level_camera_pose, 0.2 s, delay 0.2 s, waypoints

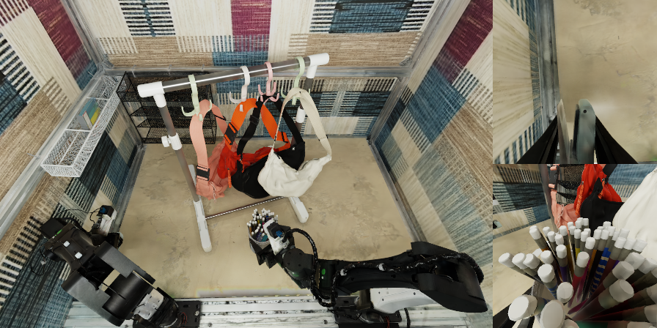R 44 736 306, -57 26 78, 81 -2 59, 84. L -457 792 305, 1 90 44, 100 2 -7, 42. Camera 881, -1 78 62, 100 1 0
R511684327443526578581498559084 L386698326501590544600502493042

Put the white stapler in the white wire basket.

R523674328452525584587499549079 L390677326488581558598501519037
